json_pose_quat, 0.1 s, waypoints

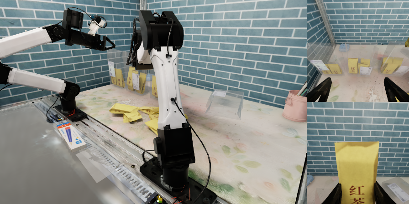R 406 68 280, 100 0 10, 0 -100 3, 50. L 235 301 292, 96 1 -27, 1 -100 0, 88. Camera -292 -502 377, 67 63 -39, 68 -73 0
{"right": {"position": [0.406, 0.068, 0.280], "rotation": [0.012, 0.672, 0.013, 0.740], "gripper": 0.050}, "left": {"position": [0.235, 0.301, 0.292], "rotation": [0.002, -0.796, -0.003, -0.605], "gripper": 0.088}}

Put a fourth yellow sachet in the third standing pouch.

{"right": {"position": [0.399, 0.057, 0.279], "rotation": [0.008, 0.667, -0.004, 0.745], "gripper": 0.039}, "left": {"position": [0.235, 0.300, 0.291], "rotation": [0.003, -0.796, -0.003, -0.605], "gripper": 0.089}}
